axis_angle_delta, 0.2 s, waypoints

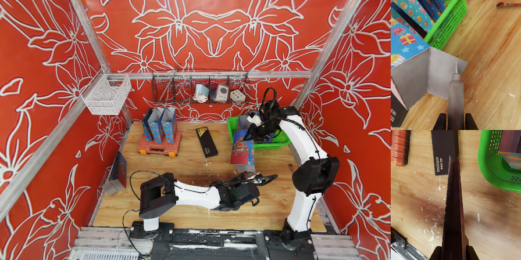R 390 -140 229, 13 52 -84, 21 -85 -49, 25. L 213 -119 144, 76 -43 -49, -64 -59 -49, 17. Camera -151 72 881, 67 6 -74, 7 -100 -2

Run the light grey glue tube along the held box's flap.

right position: 0.0 0.0 0.0; rotation: 0.32 0.38 -0.87 0.6; gripper: 2.1
left position: 0.5 0.4 -0.7; rotation: 0.30 -0.59 0.75 0.5; gripper: 1.1
